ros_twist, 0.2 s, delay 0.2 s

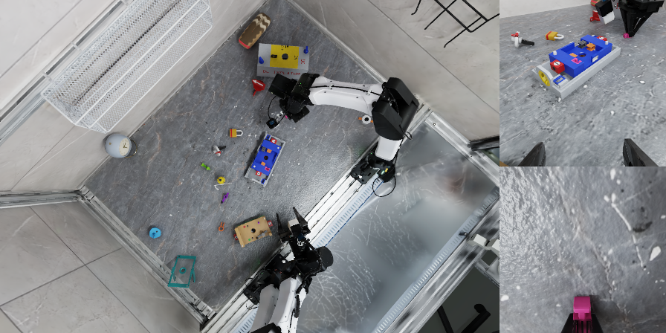R 364 -219 18, 0 0 -100, 99 -17 0, 11. L 122 81 80, 84 -44 -31, -46 -89 0, 61. Camera 289 91 928, 5 -5 -100, -73 -68 0

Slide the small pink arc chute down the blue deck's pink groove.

right_twist: {linear: {x: -0.075, y: 0.015, z: 0.068}, angular: {x: 0.00, y: 0.03, z: 0.02}}
right_gripper: {position: 0.005}
left_twist: {linear: {x: 0.000, y: 0.000, z: 0.000}, angular: {x: 0.00, y: 0.00, z: 0.00}}
left_gripper: {position: 0.060}
